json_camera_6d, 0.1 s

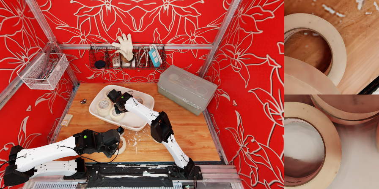R -136 106 908, -11 27 96, 95 -24 18, 49. L -159 296 716, 23 40 89, 75 51 -42, 23. Camera 880, 0 -65 -76
{"right": {"position": [-0.136, 0.106, 0.908], "rotation": [-0.283, -0.931, 0.229, 0.953, -0.244, 0.182], "gripper": 0.049}, "left": {"position": [-0.159, 0.296, 0.716], "rotation": [0.626, -0.758, 0.185, 0.747, 0.514, -0.423], "gripper": 0.023}}

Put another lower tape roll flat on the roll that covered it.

{"right": {"position": [-0.151, 0.105, 0.962], "rotation": [-0.284, -0.932, 0.223, 0.950, -0.242, 0.198], "gripper": 0.050}, "left": {"position": [-0.159, 0.295, 0.716], "rotation": [0.626, -0.758, 0.184, 0.747, 0.514, -0.423], "gripper": 0.011}}
